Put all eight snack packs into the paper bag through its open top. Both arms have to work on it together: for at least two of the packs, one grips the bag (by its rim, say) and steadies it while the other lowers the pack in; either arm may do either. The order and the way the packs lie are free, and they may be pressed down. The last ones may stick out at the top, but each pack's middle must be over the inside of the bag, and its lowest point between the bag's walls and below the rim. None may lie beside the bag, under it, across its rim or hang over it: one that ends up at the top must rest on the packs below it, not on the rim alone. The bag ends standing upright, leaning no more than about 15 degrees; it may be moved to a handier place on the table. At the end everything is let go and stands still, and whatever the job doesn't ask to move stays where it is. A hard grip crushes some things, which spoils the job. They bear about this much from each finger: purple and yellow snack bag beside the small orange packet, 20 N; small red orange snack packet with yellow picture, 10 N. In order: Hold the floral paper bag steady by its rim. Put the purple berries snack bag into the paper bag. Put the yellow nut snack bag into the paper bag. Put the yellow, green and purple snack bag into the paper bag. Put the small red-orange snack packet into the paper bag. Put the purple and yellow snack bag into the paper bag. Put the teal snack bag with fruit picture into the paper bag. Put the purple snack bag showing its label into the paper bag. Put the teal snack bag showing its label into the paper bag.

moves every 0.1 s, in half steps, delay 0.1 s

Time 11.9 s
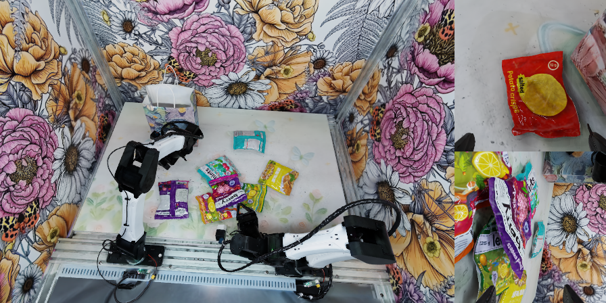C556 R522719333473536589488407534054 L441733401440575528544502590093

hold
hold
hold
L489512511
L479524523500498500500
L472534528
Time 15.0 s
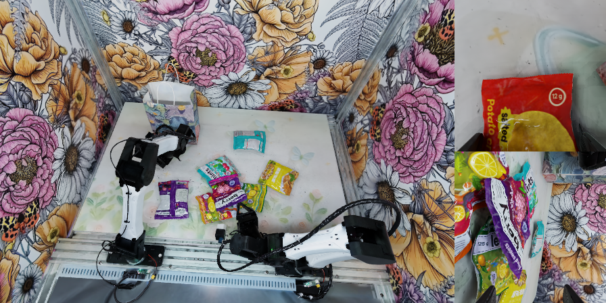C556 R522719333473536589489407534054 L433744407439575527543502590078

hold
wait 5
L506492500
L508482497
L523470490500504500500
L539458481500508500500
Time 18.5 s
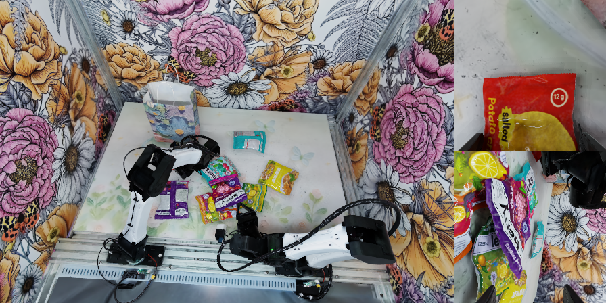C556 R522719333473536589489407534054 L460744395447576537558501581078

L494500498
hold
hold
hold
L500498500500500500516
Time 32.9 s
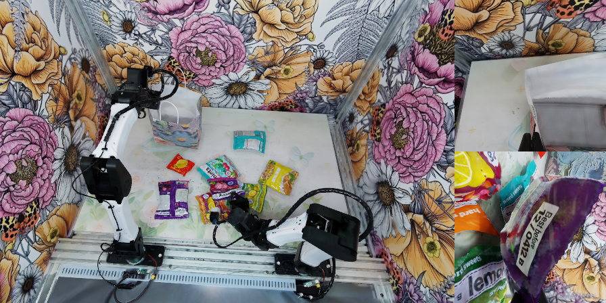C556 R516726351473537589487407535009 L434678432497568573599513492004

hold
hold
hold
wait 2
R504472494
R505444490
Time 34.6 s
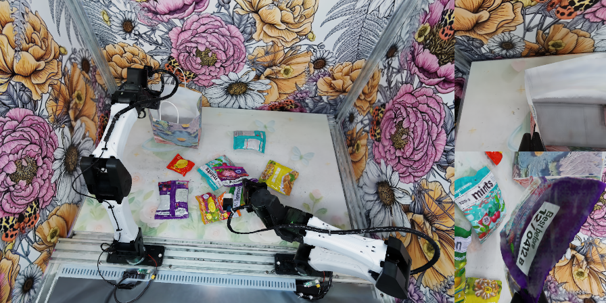C556 R525695349462541583496410543009 L434678432496568574599513492004

R545412483461474513500 L546440437525500520498
R531410482463472516500 L550438433530500522498
R510438475463468512500 L537448447530498522498
R497456480459468513500 L531470452528494524498
R487452491457470517500 L533486450526494526498
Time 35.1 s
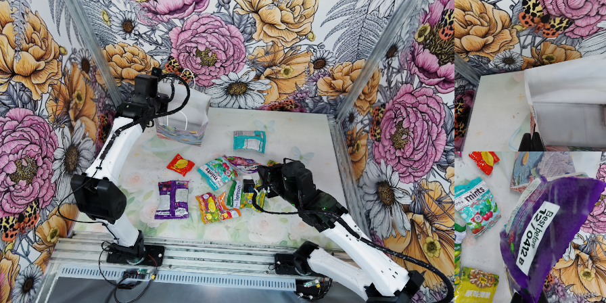C556 R536674352452548574505418557009 L445666420493554584597523493004

R482454493461474519500 L533494452524494526498
R472448500465478522500 L533490450528494526498
R466446504464480526500 L529488450532492526498
R466446506468484526500 L525492454528492524498
R467444516466490528500 L519496461523492521498
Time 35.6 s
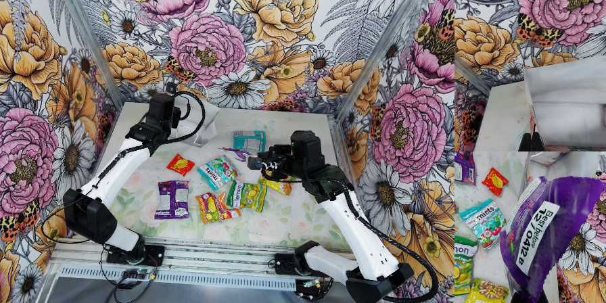C556 R534663358441555559509432573009 L455665409488539591593537497004

R463446516462490531500 L514498467523492519498
R465450516464492528500 L508504471519492517498
R462468525468494528500 L514512467517492519498
R454490527468494524500 L518512465519494519498
R454512525473492518500 L521522459519494519498
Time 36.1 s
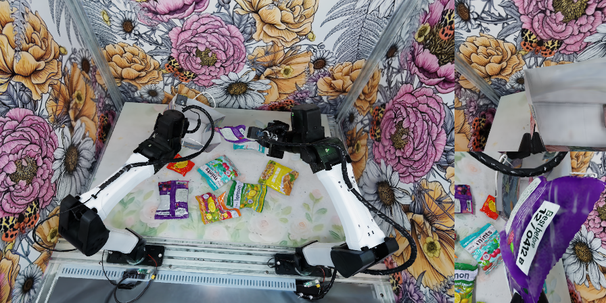C556 R529653367432553551519446582009 L461665402484525595589545503004

R458524525481494513500 L519524459519494519498
R459532521489494509500 L517522461519492517498
R456534525495494508500 L515522461519492517498
R444548534496492506500 L506514472515492511498
R441560542496494504500 L495506482511492507498
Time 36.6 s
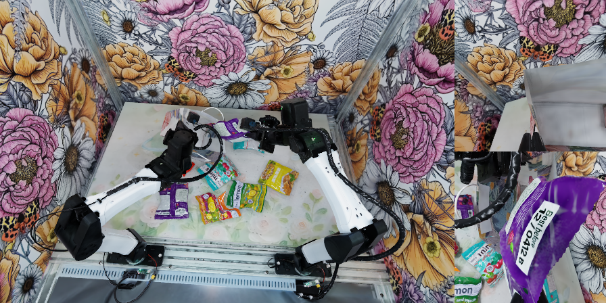C556 R523658374430554546522454586009 L467671394483514598585552507004

R452546535496496504500 L487498493506492506498
R454542539 L490504495502494506498
R453542543 L492512495498496506498
R451544541 L494516494497498508498
R447556546 L496516494496498506498
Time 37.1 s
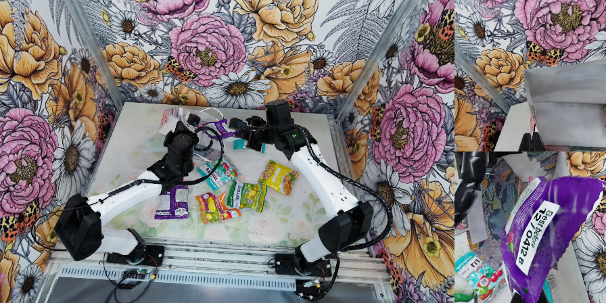C556 R515668382429554545521456587009 L467669393480509598584552512004

R447558548498500502500 L498512496
R453550543 L500506498
R456548539498502502500
R462540533
R464536528
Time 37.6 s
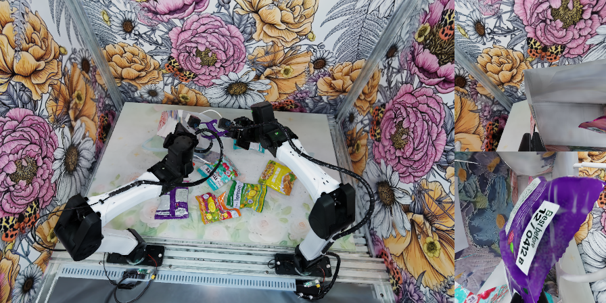C556 R507679391429555545522457587009 L466671393479509597583555512004

R471530522498500502500
R477530518
R481528515496502502500
R483528513
R483532511494502500500
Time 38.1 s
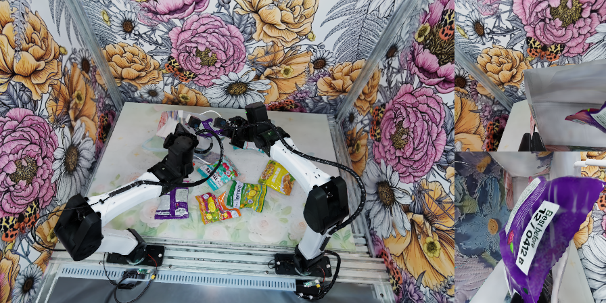C556 R504682395428552546523456587009 L466671393479510597582555512004

R483534509494502498500
R485536509492502499500
R485538511492502499500 L504498502
R489536509494502498500 L504496502
R490534507494502496500 L506494502
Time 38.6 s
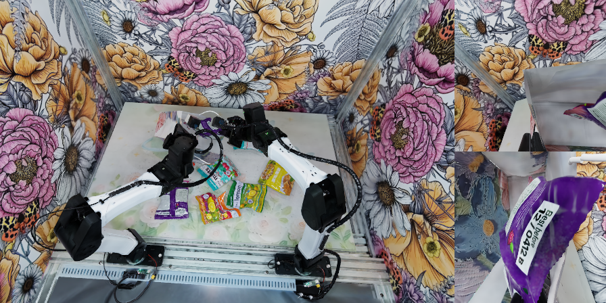C556 R502684397428551546525457587009 L465672392477510597582556513004

R490532505494502496500 L506496502502504496498
R492532503494500496500 L506496502502504496498
R492532503494500496500 L506496502502504496498
R492532503494500496500 L506496502502504496498
R494532502494500496500 L506496502
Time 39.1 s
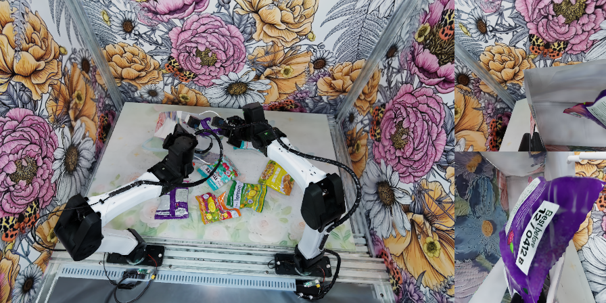C556 R501684397428551547525457586009 L465672392477510597582556514004

R496530500494500496500 L508496501502504496498
R498528498492500497500 L508496501502504496498
R498528498492500495500 L510496501502506496498
R498528496492500495500 L510496501502506496498
R498526496492500495500 L510496501502504496498
R500526496492500497500 L510496501502504496498
R500524496492500497500 L508496501502504496498
R500524496492500497500 L508496501502504496498
R500524496494500496523 L508496501
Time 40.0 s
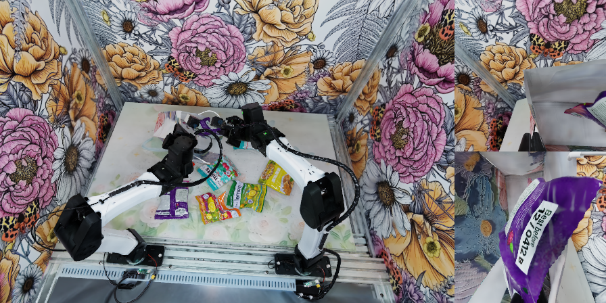C556 R501685398428551547525456586009 L465672392477510597581556514004

R500524496494500496523 L508496501
R500522494494500496513 L500496500
R501520490492500495500 L496494498
R503504492 L476500500499488510498
R506494496 L474498500499486510498
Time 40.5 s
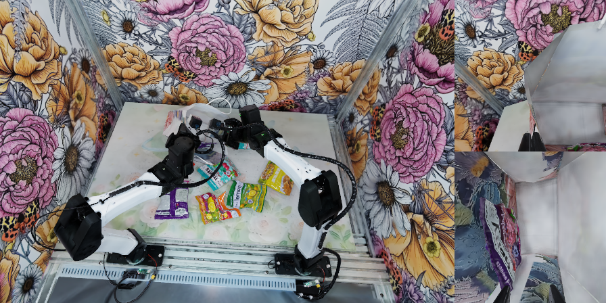C556 R500689398429553545525458588031 L469671393485510598585551507004

R525474482498502502500 L474496500501486508498
R544456467 L478496499501488508498
R553442456 L480498499501490508498
R565444454493510514500 L484498499500492506498
R567462453486516525500 L490500499500494504498
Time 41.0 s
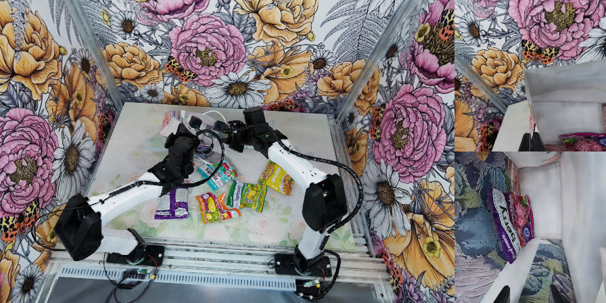C556 R506688394431556545527462589031 L468671393482510598584553510004

R561492458476518530506 L473498522490496497498
R550500469476520530506 L459494545481498489498
R535490480484516529500 L454494557477500483498
R531480480486516531500 L460508561473506480498
R533476482488516533500 L470536564464512478498
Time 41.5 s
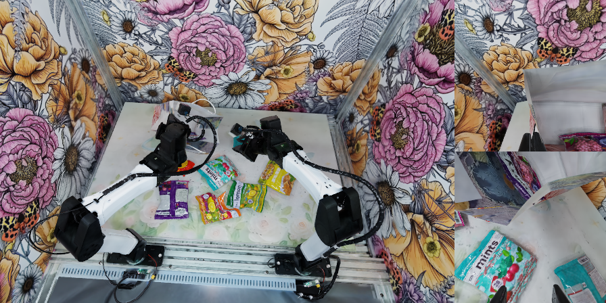C556 R518693387432558545544482588036 L458664399475512596586549516004

R533474484490516531500 L476554562461514481498
R533478482490516531506 L474558562459514479498
R533480482488516531506 L474556560458514477498
R531480482490514531500 L477550554462514476498
R537482482486518533500 L475552554462512472498
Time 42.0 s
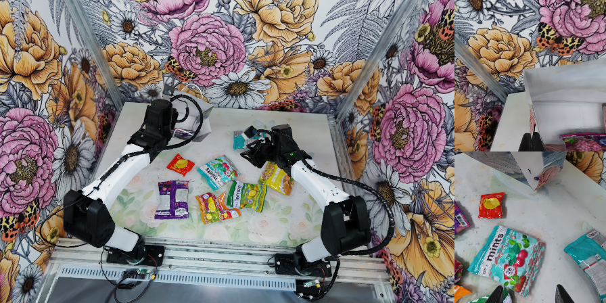C556 R527698384432556548558501581042 L448665413479530593591541508004

R543488477484520535500 L473558554460512471498
R529480484492514529500 L489554539466510476498
R531482484490514529506 L492558531468510478498
R535484482488516531506 L496558524471510480498
R548496475480522535505 L490556533470510476498
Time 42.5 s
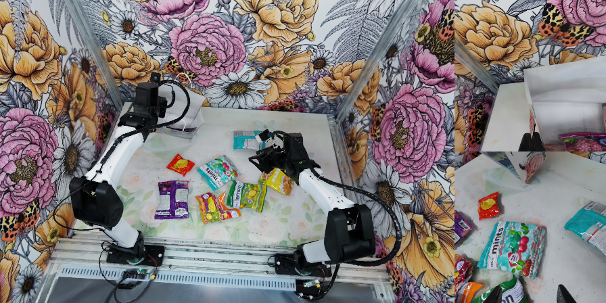C556 R536702381432554550569522569046 L440668423484545588595531501004

R554500474478524536500 L478554538470506476498
R550500475478524538500 L476558538468506476498
R548500475478524538500 L482560535468506476498
R548500475478522538500 L497556518473508480498
R549500477478522538500 L510550501477506483498
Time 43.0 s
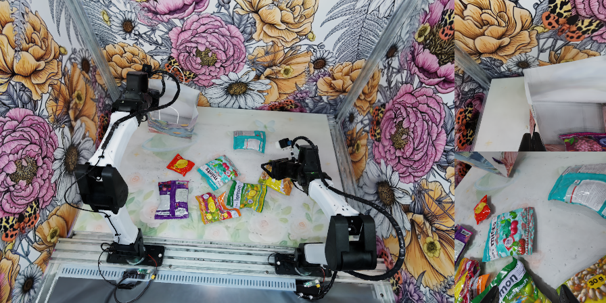C556 R550710376434553554575548545049 L432672432489555583597523499004

R549502477480522535500 L517544489481506485498
R548504473478522536500 L517534491485506487498
R548506473478522536500 L516530495487504489498
R548506473478522536500 L514528495489504489498
R546512469476522536500 L512526495489502491498
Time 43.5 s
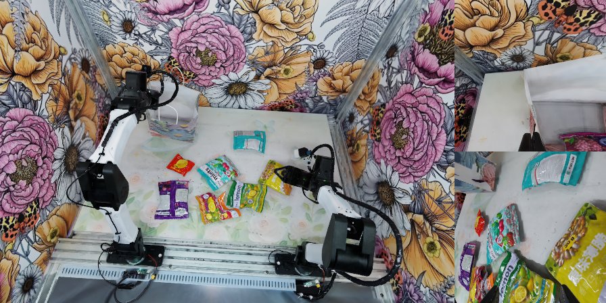C556 R563716372436551558571569517049 L433674432492559580598519496004

R544518467474520536500 L508524497492502495498
R546522467472520536500 L504516498494500496498
R546526467470520536500 L502508500
R540524467472518534500
R532518472476516532500
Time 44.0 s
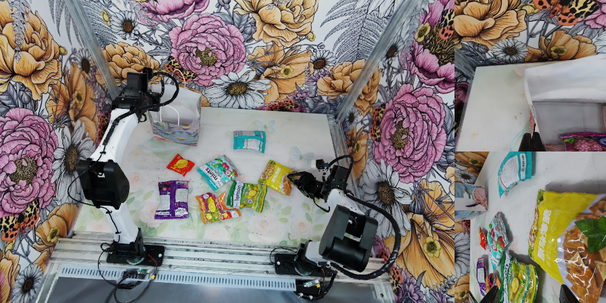C556 R577723367439551561557581487049 L434678431495563578599515494004

R523508476482512527500
R511496487491506521500
R509490491497504516500
R510486497499502516500
R514486499499504514500
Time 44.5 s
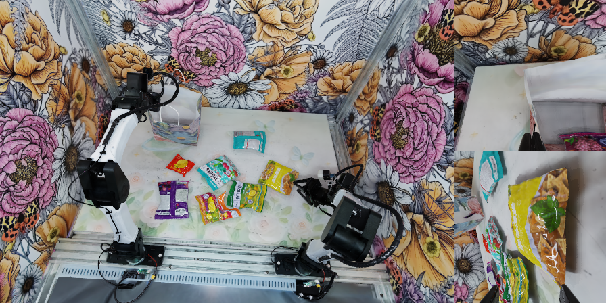C556 R582728363439553559544585469049 L434678431495563578599515494004

R512486499501502512500
R510484499503502510500
R510484499503502510500
R512484501505502510500
R510482503505500508500
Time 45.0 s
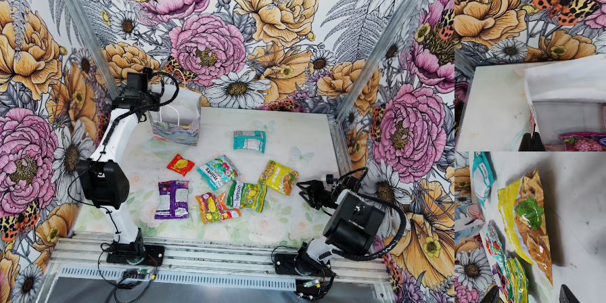C556 R585730362439553559537585461049 L434678431495563578599515494003

R504480506508498505500
R500478506510496505500
R498476506510496503500
R498478506510496503500
R499476508512496503500
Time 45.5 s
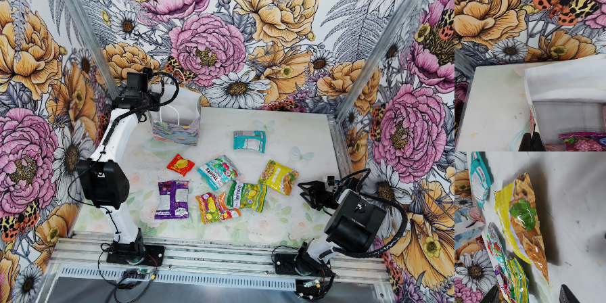C556 R586731361439553559534584459049 L434678431495563578599515494003

R499476508512496503500
R500480506510496501500
R500484504508498501500
R498490502
R498496500
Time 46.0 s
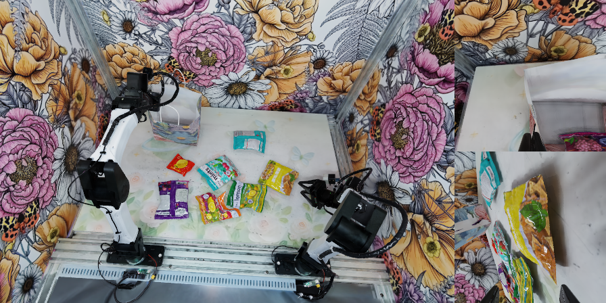C556 R586728362438550560534587463049 L434678431495563578599515494003

hold
hold
hold
hold
hold
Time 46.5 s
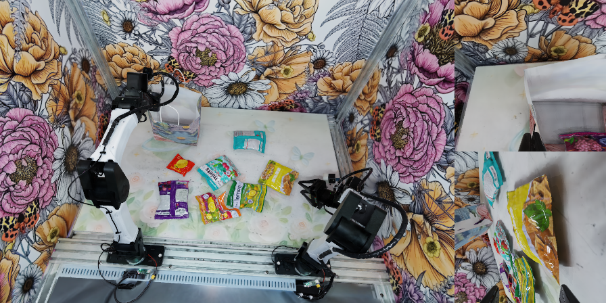C556 R586728362437549561533587464049 L434678431495563578599515494003

hold
hold
R498508500
R494514502
R492518505
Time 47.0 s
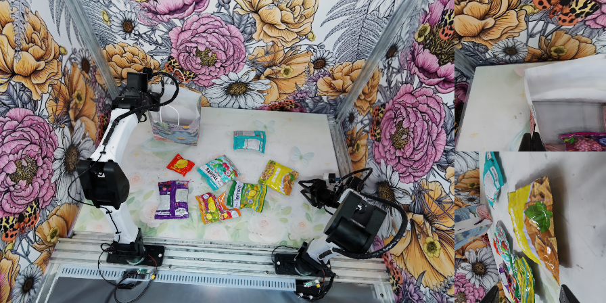C556 R586728362438549561534587465049 L434678431495563578599515494003

R492520507
R490522507
R490526507
R490528507494500502500
R492530507494500500500
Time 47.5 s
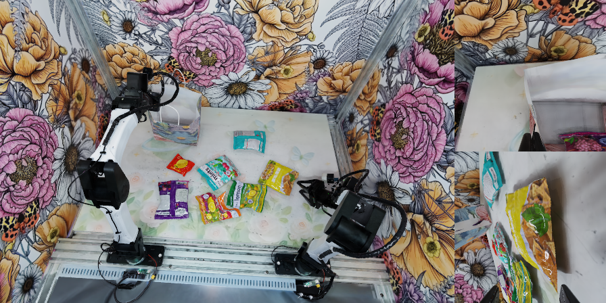C556 R585730363438548562534588466049 L434678431495563578599515494003

R492528507494500500500
R492530507494500500500
R492528507494502500500
R494530504494502500500
R498530502494502500500
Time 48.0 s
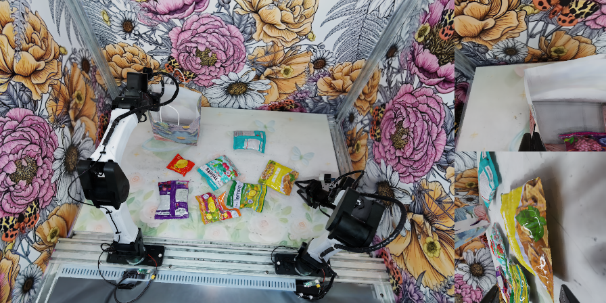C556 R584732365437548562534588466049 L434678431495563578599515494003

R500532502494502498500
R500534500494502498500
R500534498494502498500
R500536500492500499500
R500534500494500498500
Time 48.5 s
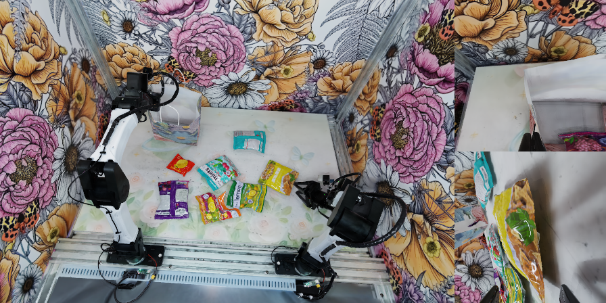C556 R584736365437548562534588466049 L434678431495563578599515494003

R500534500494500498500
R500534500
R498534498
R498532498
R498526498494502498500
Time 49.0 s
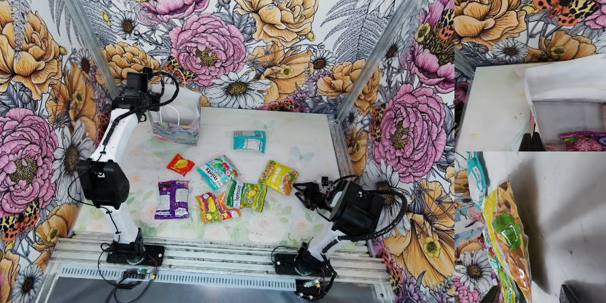C556 R584739365437547562533588467049 L434678431495563578599515494003

R498526496492502499500
R500500500500500500500
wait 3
R490510503494500498500
R484518503488500497500
R473518516490502497500
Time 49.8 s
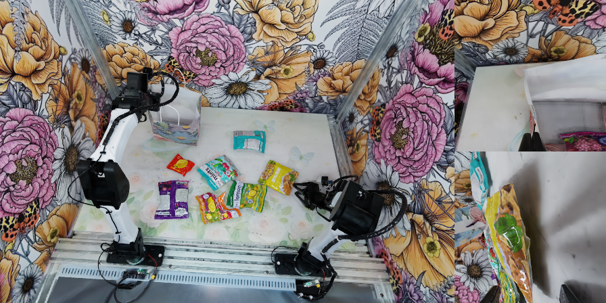C556 R583739366437546562533589468049 L434678431495563578599515494003

R468516526490504497500
R472516528492506497500
R482518525490508497500
R489518523492510497500
R491518523492508497500
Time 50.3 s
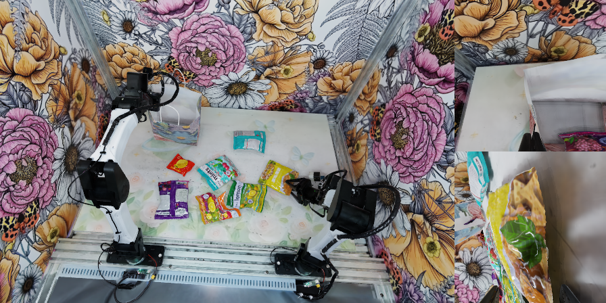C556 R576739370435547560534588468049 L434678431495563578599515494003

R495518518494508496500
R501516512494508496496
R503512510494508496500
R504506506494506496492
R502500506496504496492
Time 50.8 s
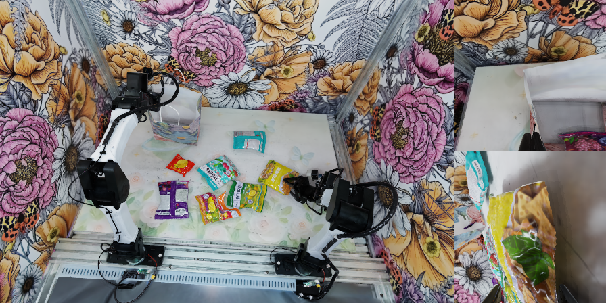C556 R575739372436548560534588466044 L434678431495563578599515494003

R506490504496504496492
R506482506498504496492
R507484508498504496492
R509492509500504496492
R509500509498504496492
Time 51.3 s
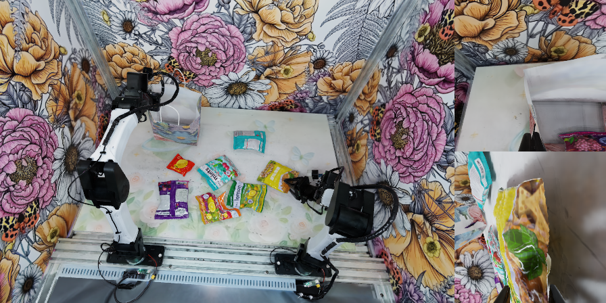C556 R574737371436549559534587465029 L434678431495563578599515494003

R509500509498504496492
R509500509500504496492
R509502507498504496492
R507502510500504496492
R507500508500502498493
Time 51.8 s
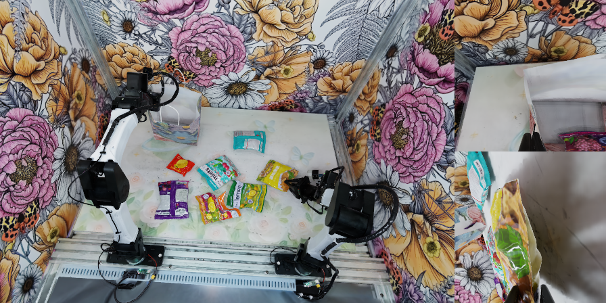C556 R575737372437550560534587464016 L434678431495563578599515494003

R502500506500502498494
R500498504502500500495
R500500502500500500495
R498500502502500500495
R498500502502500500495
